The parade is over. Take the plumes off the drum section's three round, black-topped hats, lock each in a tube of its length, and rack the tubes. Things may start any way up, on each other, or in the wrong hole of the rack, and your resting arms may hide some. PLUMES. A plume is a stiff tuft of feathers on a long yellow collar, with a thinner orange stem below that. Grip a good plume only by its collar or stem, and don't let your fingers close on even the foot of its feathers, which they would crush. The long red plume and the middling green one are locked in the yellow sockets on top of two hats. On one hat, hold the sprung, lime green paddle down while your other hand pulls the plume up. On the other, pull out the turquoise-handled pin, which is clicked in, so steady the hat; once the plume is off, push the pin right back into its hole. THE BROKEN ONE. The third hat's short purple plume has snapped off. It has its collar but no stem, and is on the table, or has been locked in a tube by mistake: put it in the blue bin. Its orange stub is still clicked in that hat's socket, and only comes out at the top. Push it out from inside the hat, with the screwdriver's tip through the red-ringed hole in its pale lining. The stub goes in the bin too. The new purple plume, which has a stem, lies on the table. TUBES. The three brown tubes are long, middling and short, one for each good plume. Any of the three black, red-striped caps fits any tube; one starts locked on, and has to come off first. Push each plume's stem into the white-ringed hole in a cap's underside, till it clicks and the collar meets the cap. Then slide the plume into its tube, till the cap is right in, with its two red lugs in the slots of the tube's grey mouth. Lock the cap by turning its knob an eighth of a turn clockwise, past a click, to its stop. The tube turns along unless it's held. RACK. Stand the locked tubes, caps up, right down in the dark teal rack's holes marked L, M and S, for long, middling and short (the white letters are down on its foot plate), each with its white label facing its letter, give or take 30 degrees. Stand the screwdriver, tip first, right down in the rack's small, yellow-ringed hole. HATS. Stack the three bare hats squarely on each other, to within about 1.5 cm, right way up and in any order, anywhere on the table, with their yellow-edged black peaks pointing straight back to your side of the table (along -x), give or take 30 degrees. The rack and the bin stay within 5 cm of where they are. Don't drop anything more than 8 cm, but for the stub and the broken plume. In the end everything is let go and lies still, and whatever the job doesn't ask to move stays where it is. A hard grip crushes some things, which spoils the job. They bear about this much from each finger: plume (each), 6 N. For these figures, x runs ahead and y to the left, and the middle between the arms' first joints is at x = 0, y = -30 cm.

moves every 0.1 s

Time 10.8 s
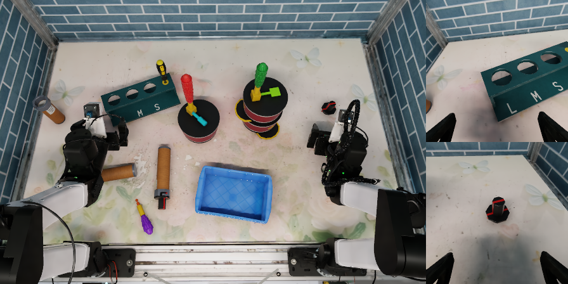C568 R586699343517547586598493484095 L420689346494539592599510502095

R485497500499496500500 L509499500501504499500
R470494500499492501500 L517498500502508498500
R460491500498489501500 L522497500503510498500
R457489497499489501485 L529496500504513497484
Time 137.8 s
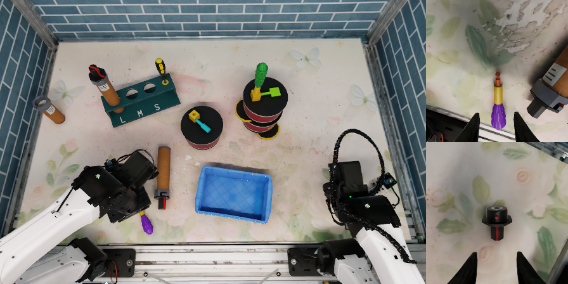C568 R589697288541587526552501414043 L446697283496600504588501548040

L504506498
L505504500
L506501502502499497500
L507498503502499497500
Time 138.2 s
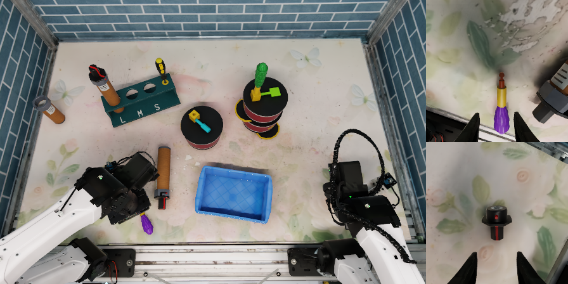C568 R589697288541587526552501414043 L445699283496600502588503548040

L507497503502499497500
L506497502502500497500
L506497502502500497500
L505497502502500497500
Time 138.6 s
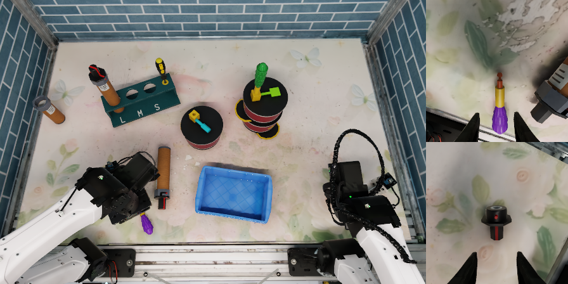C568 R589697288541587526552501414043 L446699283497600503588502548040

L504497502
L503497501
L502498501
hold
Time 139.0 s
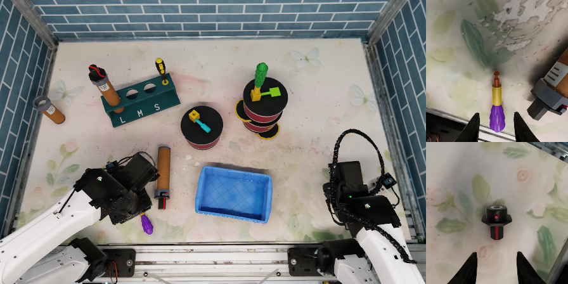C568 R589697288541588526552501414043 L447699283498600504588500548040

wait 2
L500507501
L500515502
L499515501
L498518500
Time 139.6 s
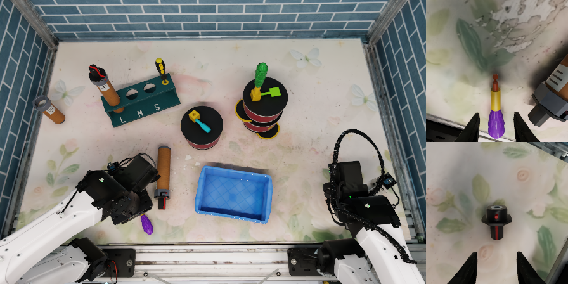C568 R589697288541588526552501414043 L447702283499600505588498548040

L499516501
L499517500
L498515500
L498513500499500500500
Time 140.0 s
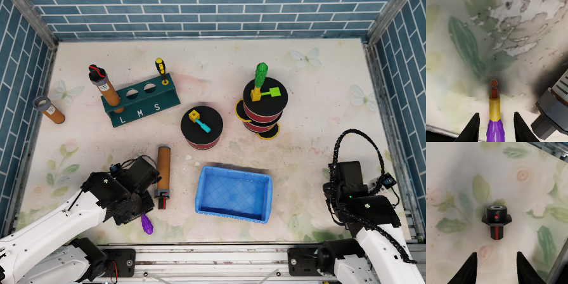C568 R589697288541588526552501414043 L447705284499600505588498548040

L498513500
L498512500
L497512500
L497510500
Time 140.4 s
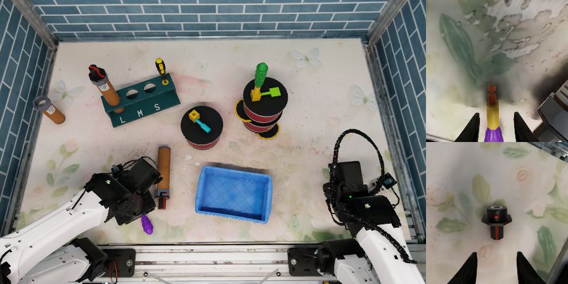C568 R589697288541588526552501414043 L448708284500600505587497549040

L497509499
L497507499
L496506498
L496505497
